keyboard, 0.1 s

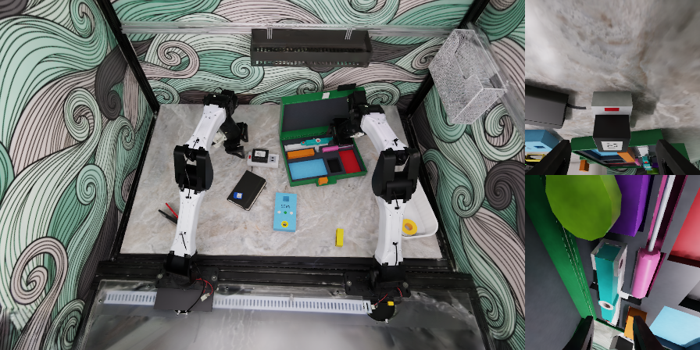R 256 876 677, -38 88 29, 15 36 -92, 35. L -81 876 635, 37 93 -6, 13 1 99, 74. Camera 956, -1 86 51, 100 1 0

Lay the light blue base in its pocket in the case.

R> d3 r5 s8 x1
